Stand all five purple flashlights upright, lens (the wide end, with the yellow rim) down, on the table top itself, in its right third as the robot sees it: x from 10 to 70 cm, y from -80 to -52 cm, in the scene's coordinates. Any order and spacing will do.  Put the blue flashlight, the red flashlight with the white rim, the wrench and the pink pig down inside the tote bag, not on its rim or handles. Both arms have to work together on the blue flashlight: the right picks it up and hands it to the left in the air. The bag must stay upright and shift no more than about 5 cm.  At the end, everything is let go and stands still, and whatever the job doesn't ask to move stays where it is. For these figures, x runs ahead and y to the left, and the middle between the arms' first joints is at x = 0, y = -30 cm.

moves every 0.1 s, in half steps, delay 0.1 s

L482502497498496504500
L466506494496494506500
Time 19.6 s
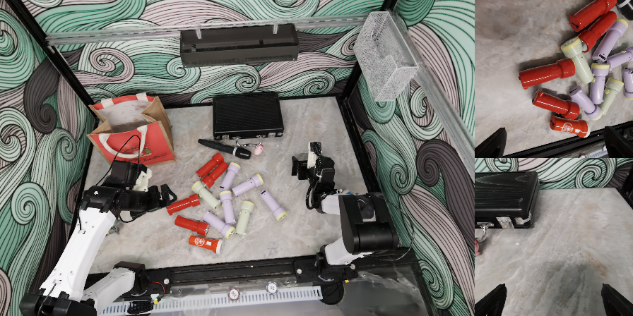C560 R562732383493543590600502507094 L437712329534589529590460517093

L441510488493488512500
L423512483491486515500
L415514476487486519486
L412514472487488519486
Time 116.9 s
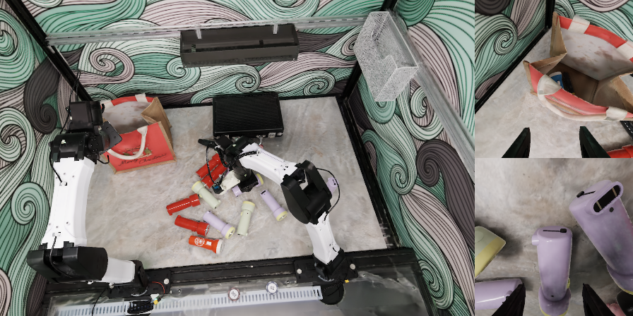C560 R503739358507600504454500589056 L395677369467575557578487561046

R504538500
R506534498
R508526497
R508524495
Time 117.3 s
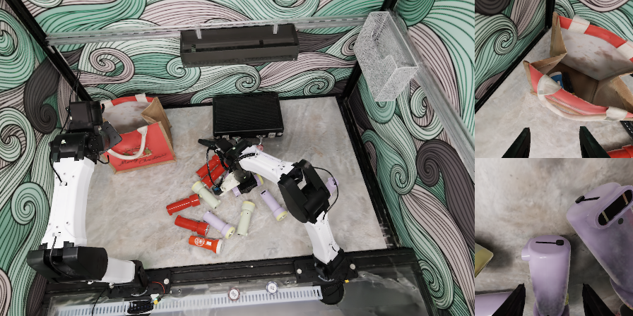C560 R502744359506600505454498589056 L395677369467575557578487561046

R508526495
R511530493
R511530493
R511524493
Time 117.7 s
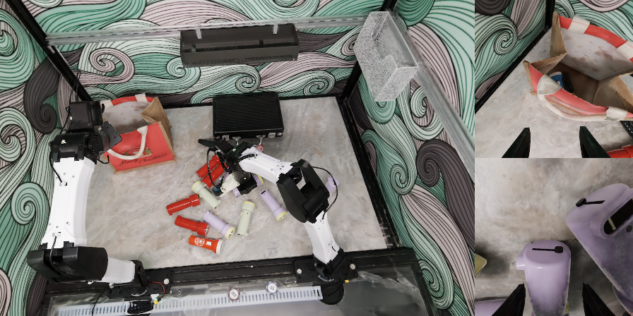C560 R502746359506600506454498589056 L395677369467575557578487561046

R511516493
R511512493
R511512491
R513512491
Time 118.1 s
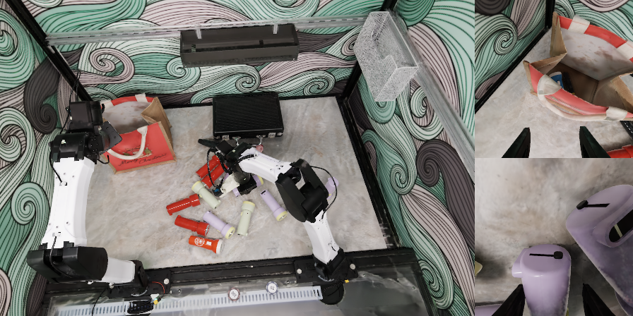C560 R502747359506600506454497588056 L395677369467575557578487561046

R513512491
R511508493
R504504496
hold
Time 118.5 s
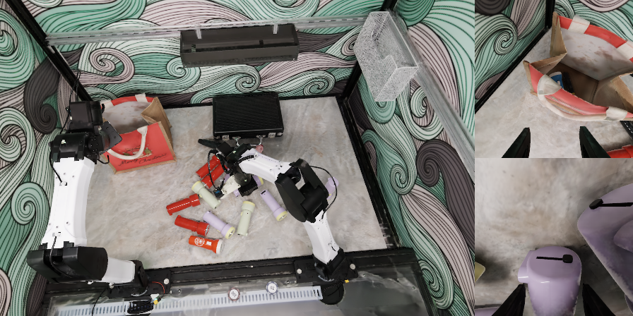C560 R503748358507600505454499589056 L395677369467575557578487561046

hold
R502502500500500498460
R502500500500498498460
R502500500500498500465
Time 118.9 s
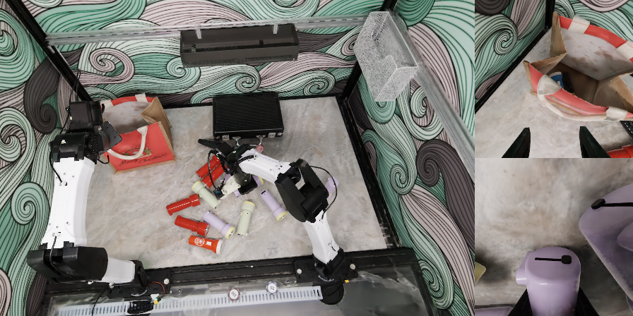C560 R503748358507600504454499589036 L395677369467575557578487561046

R502500500500500500466
R502500500500500500466
R500500500500500498466
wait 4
R502484500
R502466500
R504440502500500502490
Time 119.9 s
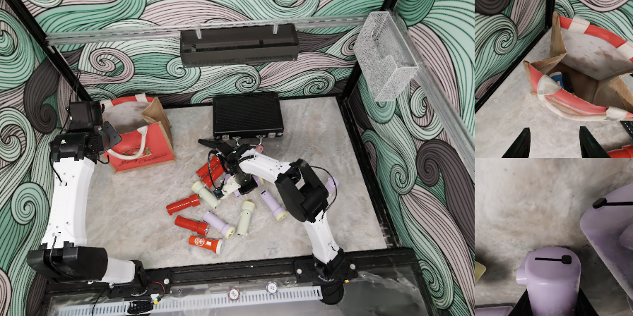C560 R503748357508600504453500588036 L395677369467575557578487561046

R501416508502502504490
R512408523505508516490
R526402536508516527490
R543410551511524537490
